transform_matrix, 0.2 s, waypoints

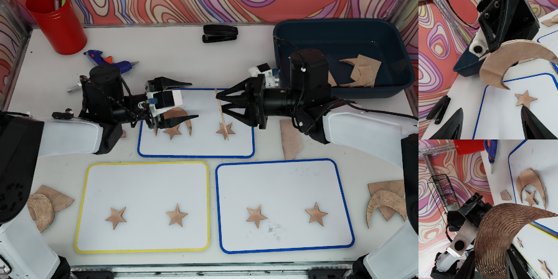R 358 -33 157, 18 95 -26, -26 -21 -94, 36. L 382 46 127, 29 -94 -19, -85 -17 -49, 67. Camera -11 -3 718, 45 0 -89, -1 -100 -1
right matrix: 0.949 -0.259 0.178 0.358 -0.236 -0.214 0.948 -0.033 -0.207 -0.942 -0.264 0.157; gripper: 0.036
left matrix: -0.430 -0.853 0.294 0.382 -0.304 -0.170 -0.937 0.046 0.850 -0.493 -0.187 0.127; gripper: 0.067

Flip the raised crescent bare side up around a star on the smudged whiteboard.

right matrix: 0.953 -0.241 0.183 0.358 -0.217 -0.123 0.968 -0.023 -0.211 -0.963 -0.170 0.169; gripper: 0.026
left matrix: -0.498 -0.822 0.276 0.378 -0.209 -0.195 -0.958 0.040 0.842 -0.535 -0.075 0.143
